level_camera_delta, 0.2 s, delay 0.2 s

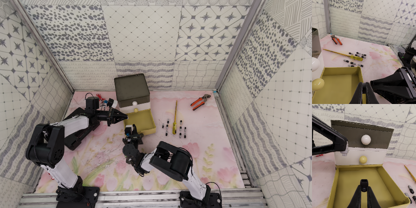R -116 772 417, -3 4 100, 99 -13 3, 11. L -163 716 457, 99 12 3, 5 -21 -98, 8. Camera 908, 1 79 61, 100 -1 0

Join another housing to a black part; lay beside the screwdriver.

R497492502502500504489 L503500503501503498492
